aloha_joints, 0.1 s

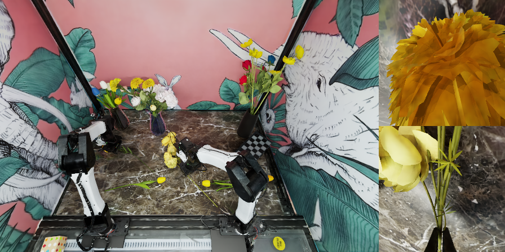R joints 40 103 65 -41 -10 7, 252 -52 43, 3 25 -97, 55 -81 -19, 5. L joints 9 121 87 -56 -1 -69, 390 363 25, 0 1 -100, 97 -23 0, 28. Camera -118 -53 882, 63 -2 -77, 0 -100 2
[0.165, 2.110, 1.521, -0.977, -0.015, -1.199, 0.30, 0.705, 1.802, 1.130, -0.713, -0.175, 0.129, 0.06]

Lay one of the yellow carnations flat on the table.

[0.163, 2.114, 1.522, -0.979, -0.016, -1.206, 0.31, 0.708, 1.829, 1.111, -0.678, -0.189, 0.134, 0.01]
